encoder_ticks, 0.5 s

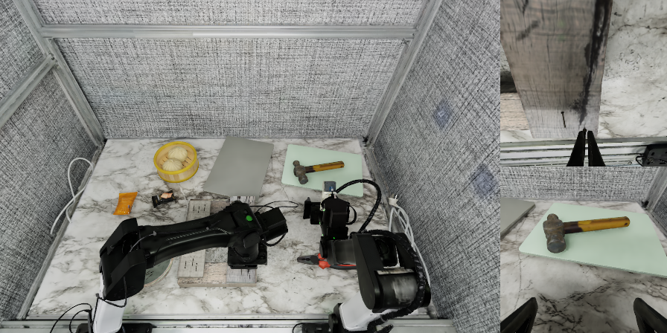R joints 3 89 22 42 5 2, 386 -307 74, 90 -7 -42, -6 -100 5, 92. L joints -64 117 98 -68 2 -65, 168 -60 85, 0 -4 -100, 0 -100 4, 1. Camera -131 -64 872, 64 0 -77, 0 -100 0
2078,3064,2299,2527,2106,2066,92,1316,3377,3167,1271,2071,1312,1

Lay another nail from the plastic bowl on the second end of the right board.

2078,3064,2299,2527,2106,2066,92,1315,3393,3152,1275,2060,1304,0
